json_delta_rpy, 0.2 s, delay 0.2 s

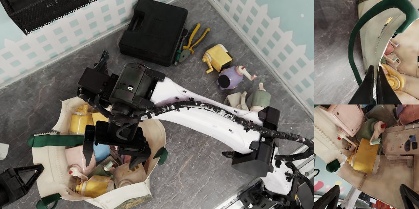R 282 49 230, -31 58 -75, -54 -76 -36, 94. L 368 211 186, 21 -76 -62, -22 -65 73, 4. Camera 160 1 820, 29 -18 -94, -53 -85 0

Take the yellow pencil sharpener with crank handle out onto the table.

{"right": {"position": {"x": 0.7, "y": 5.3, "z": -7.7}, "rotation": {"roll": 0.3, "pitch": 1.8, "yaw": -0.1}, "grip": 1.00}, "left": {"grip": 0.00}}
